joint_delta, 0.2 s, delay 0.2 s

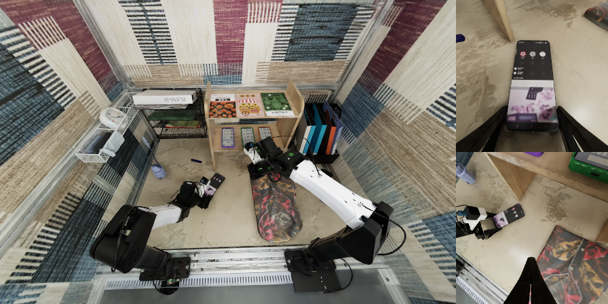R joints 34 90 86 -53 -4 7, 333 -77 213, 39 35 -85, 48 -87 -14, 0. L joints -20 90 26 20 10 11, 320 153 15, 58 -42 -70, -58 -81 0, 72. Camera -24 37 799, 63 -2 -78, -5 -100 -1

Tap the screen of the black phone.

R491487492464373396500 L503361582263533525485
